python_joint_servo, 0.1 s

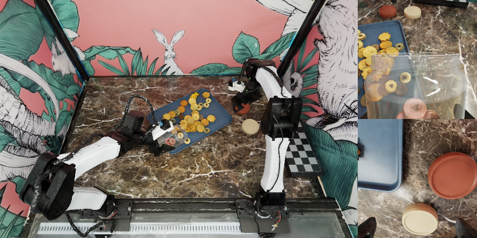R joints 0 132 123 -81 -5 -35, 448 -290 94, -2 8 -100, 57 -81 -8, 92. L joints -26 77 37 -3 37 30, 250 58 129, 22 -81 -54, -96 -27 1, 82. Camera -139 8 871, 55 1 -83, 0 -100 -2
right.servo_j([0.006, 2.305, 2.139, -1.411, -0.079, -0.617])
right.gripper.move(0.092)
left.servo_j([-0.462, 1.339, 0.641, -0.048, 0.653, 0.520])
left.gripper.move(0.082)

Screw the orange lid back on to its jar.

right.servo_j([-0.044, 2.383, 2.197, -1.406, -0.032, -0.717])
right.gripper.move(0.093)
left.gripper.move(0.041)
